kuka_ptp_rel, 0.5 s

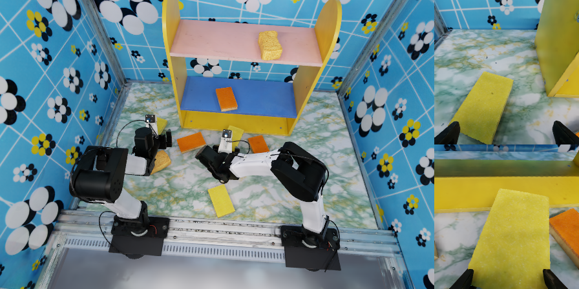R joints 62 115 66 -11 55 52, 324 1 63, 86 -15 -49, -14 -99 5, 61. L joints -1 87 20 44 -3 -1, 376 302 79, 91 4 -41, 3 -100 -1, 94. Camera -175 25 871, 53 2 -85, 6 -100 1

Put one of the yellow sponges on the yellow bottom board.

R: PTP_REL {A1 -4.96, A2 5.84, A3 0.74, A4 11.65, A5 -3.63, A6 -7.45}
R: GRIP(56.6)
